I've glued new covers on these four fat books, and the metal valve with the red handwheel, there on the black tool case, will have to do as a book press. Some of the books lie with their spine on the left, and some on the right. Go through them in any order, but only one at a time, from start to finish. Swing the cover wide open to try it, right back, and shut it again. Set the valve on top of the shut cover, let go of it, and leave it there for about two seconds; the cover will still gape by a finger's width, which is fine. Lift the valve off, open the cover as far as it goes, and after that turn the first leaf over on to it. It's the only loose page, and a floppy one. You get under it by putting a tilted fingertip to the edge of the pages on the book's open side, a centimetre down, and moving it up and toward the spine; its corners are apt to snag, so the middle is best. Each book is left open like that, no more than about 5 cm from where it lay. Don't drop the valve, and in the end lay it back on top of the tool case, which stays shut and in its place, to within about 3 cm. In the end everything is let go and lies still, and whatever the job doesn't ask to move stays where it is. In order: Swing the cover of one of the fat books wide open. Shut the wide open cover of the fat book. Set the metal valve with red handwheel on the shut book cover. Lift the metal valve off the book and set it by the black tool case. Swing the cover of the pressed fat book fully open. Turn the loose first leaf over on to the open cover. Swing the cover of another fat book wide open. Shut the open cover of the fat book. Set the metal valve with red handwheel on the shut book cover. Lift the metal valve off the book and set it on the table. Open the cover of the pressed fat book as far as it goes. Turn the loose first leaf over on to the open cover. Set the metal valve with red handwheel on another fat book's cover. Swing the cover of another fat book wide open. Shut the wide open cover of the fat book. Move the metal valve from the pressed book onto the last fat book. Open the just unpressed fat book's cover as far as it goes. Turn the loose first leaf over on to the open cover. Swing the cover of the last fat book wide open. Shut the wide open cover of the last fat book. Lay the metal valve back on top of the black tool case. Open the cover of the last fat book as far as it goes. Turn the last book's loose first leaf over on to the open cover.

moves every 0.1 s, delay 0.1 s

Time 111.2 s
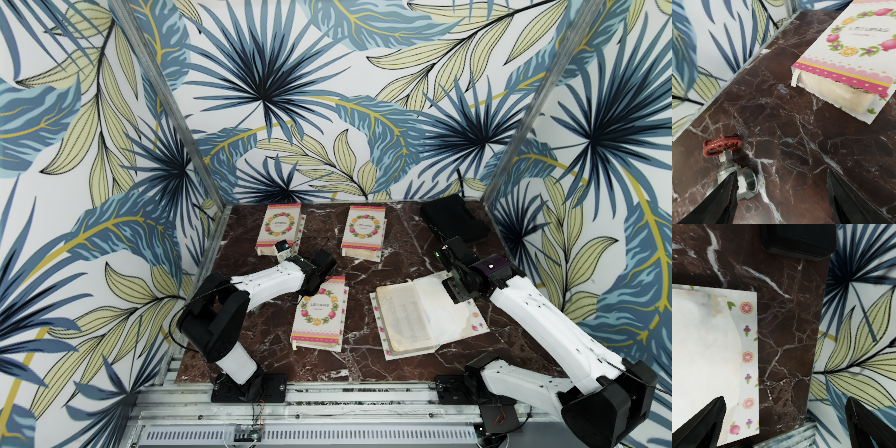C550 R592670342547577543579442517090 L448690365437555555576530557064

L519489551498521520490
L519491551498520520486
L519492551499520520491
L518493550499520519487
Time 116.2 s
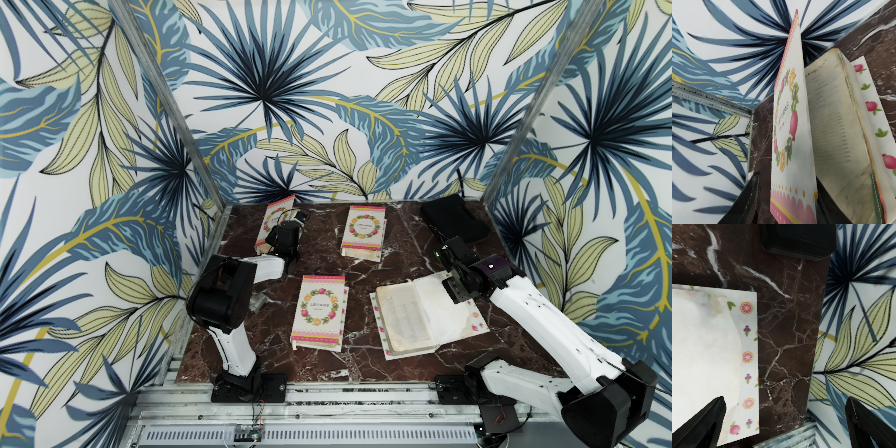C550 R592670342547577543579442517090 L443687406464540585569572495033

L488476500505507482500
L488475500506507482500
L487476500506507482500
L487477500506507482500
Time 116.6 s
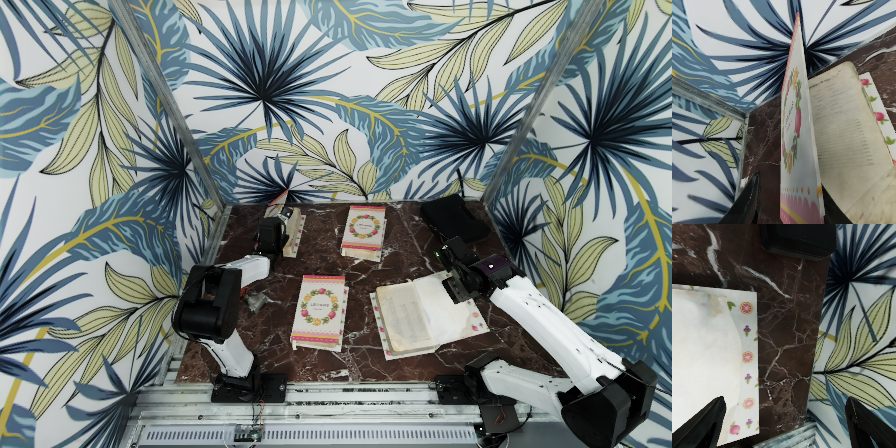C550 R592670342547577543579442517090 L436683406475542587580560494033

L487477500506506482500
L488478499507506483500
L486479499507506483500
L485480500507506482500
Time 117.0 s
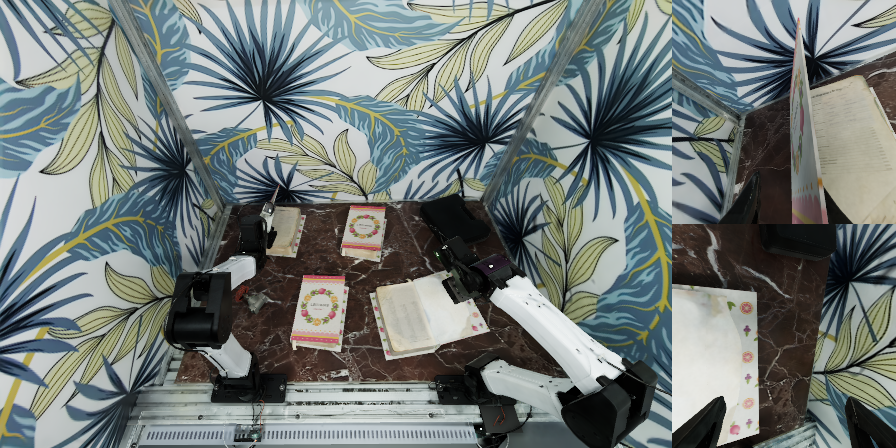C550 R592670342547577543579442517090 L429680407484541590588546494033

L483480502507505482500
L483479502508505482500
L482479503509505482500
L481480504509505482500
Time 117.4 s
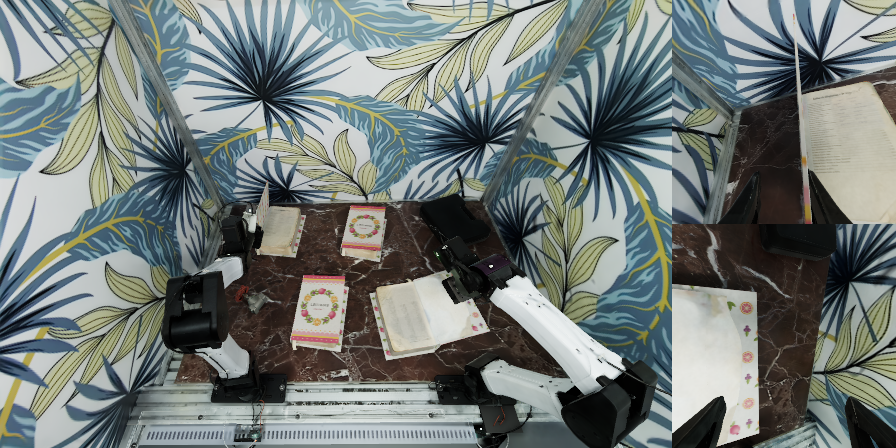C550 R592670342547577543579442517090 L421679406492542591595530495033

L480485506509505481500
L479490508509505481500
L478497509508505479500
L477498510509505479500
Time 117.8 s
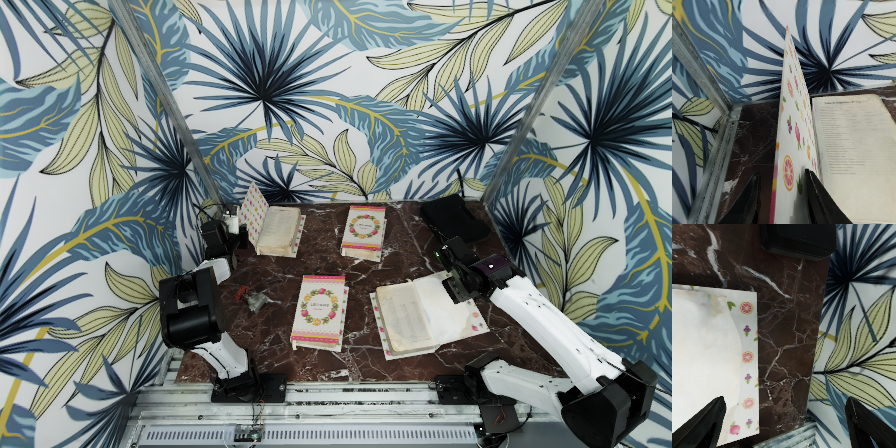C550 R592670342547577543579442517090 L411681405499539592599512496033

L477501511509504478506
L478504512510504478506
L485499511509505483500
L489503511509505484512
